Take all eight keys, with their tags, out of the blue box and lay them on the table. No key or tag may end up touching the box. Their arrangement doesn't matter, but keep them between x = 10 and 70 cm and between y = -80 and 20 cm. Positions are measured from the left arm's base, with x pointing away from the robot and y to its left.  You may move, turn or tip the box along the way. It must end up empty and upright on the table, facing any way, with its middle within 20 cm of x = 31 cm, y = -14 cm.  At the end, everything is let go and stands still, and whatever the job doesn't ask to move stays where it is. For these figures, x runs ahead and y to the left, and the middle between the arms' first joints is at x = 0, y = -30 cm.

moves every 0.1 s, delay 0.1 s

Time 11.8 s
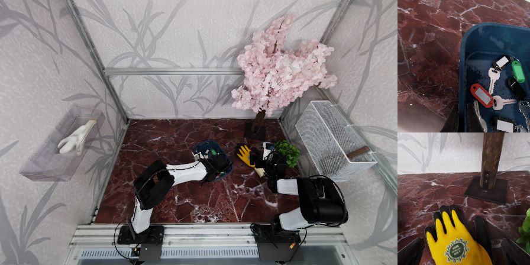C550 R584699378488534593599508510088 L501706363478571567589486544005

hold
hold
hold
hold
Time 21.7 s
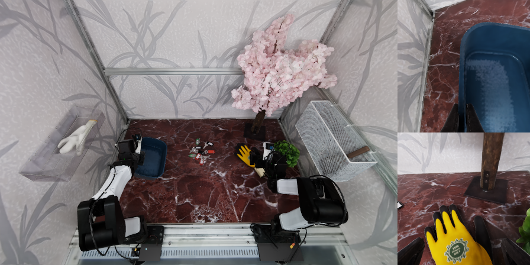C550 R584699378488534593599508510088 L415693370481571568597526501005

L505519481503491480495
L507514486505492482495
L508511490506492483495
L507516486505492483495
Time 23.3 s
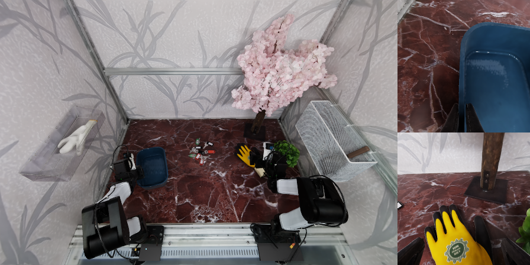C550 R584699378488534593599508510088 L416711358492571570596486524005

L506504495500500496495
L506504495499500497495
L506504495499500497495
L505503496
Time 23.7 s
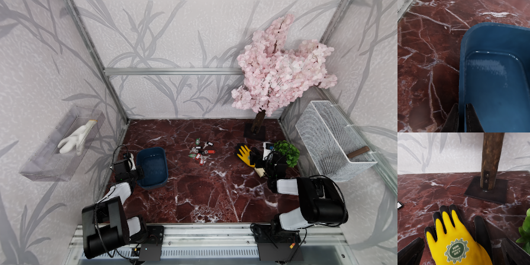C550 R584699378488534593599508510088 L416711358493571570596485525005

L504502497
L503501497
L502500498
L502500498
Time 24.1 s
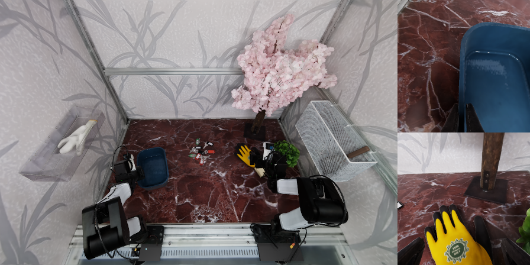C550 R584699378488534593599508510088 L416712357494571570595483525005

hold
hold
hold
L500501500500500500527
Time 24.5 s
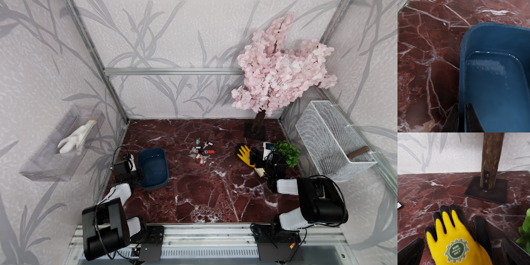C550 R584699378488534593599508510088 L417711357494571570595483525005

L500501500500500500527
L500501500500500500520
hold
hold
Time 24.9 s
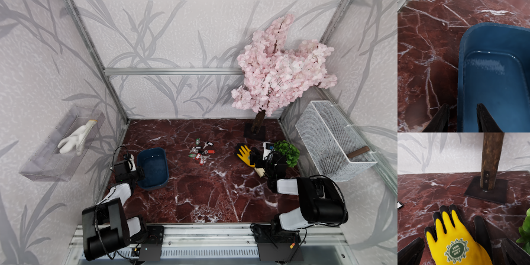C550 R584699378488534593599508510088 L417711357495571570595483525031

hold
L498492496
L497484493
L498469484
L497459477
L499456468
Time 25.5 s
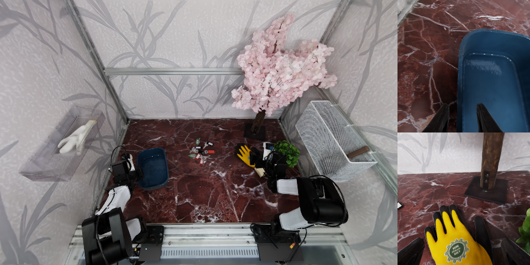C550 R584699378488534593599508510088 L416705355494569572595482525031

L503462460495501499500
L506483466492502498500
L507500477491503497500
L506509487491503497500
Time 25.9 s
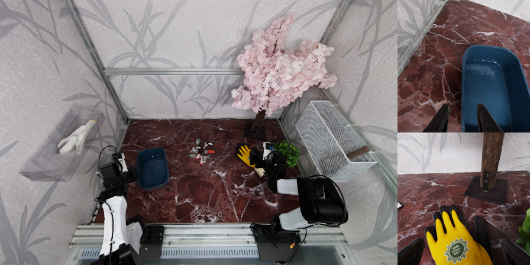C550 R584699378488534593599508510088 L415690347491565575595483526031

L504508493493502498500
L501502496496501499500
L500499498
L499497500
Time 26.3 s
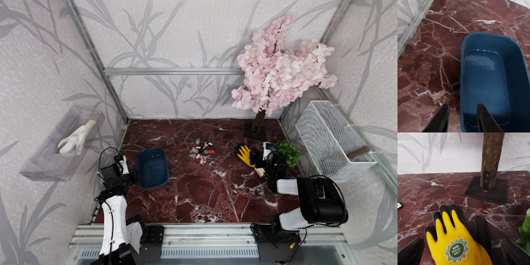C550 R584699378488534593599508510088 L417694344494571570595482526031

L499495501
L499497501
hold
hold
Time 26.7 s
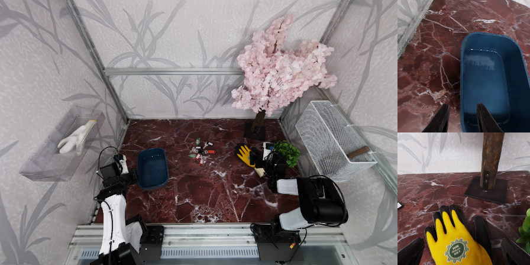C550 R584699378488534593599508510088 L417693344494571570595482525031

hold
hold
hold
hold
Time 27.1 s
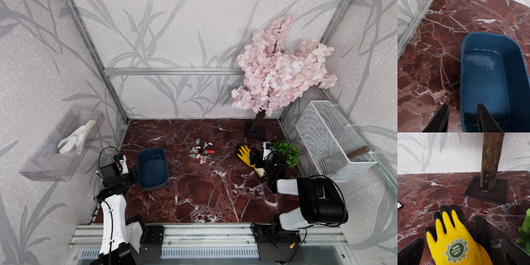C550 R584699378488534593599508510088 L417693344494571570595482525031

hold
hold
hold
hold
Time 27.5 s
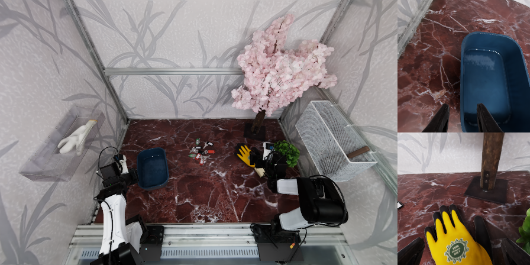C550 R584699378488534593599508510088 L417693344495571570595482525031

hold
hold
hold
hold
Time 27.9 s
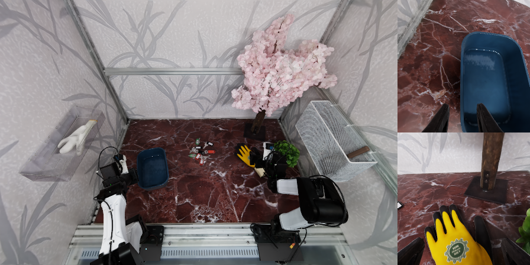C550 R584699378488534593599508510088 L417693344495571570595482525031

done
